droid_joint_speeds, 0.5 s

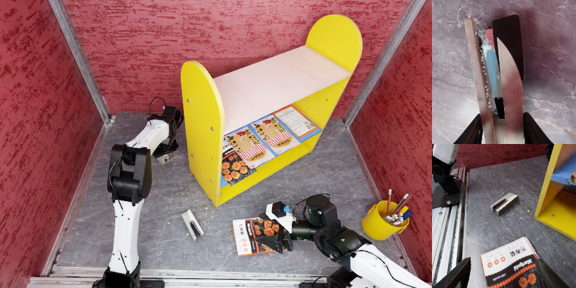R joints 31 46 17 -4 -42 -18, 159 -86 128, 20 88 -42, 96 -26 -8, 69. L joints -9 132 111 -56 -20 -39, 501 282 49, 25 30 -92, 55 -82 -12, 39. Camera -133 64 871, 64 -1 -77, 1 -100 2

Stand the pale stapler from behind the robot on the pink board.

[0.00, 0.00, 0.00, 0.00, 0.00, 0.00, 0.21, 0.00, 0.00, -0.02, 0.01, 0.00, 0.01, 1.00]
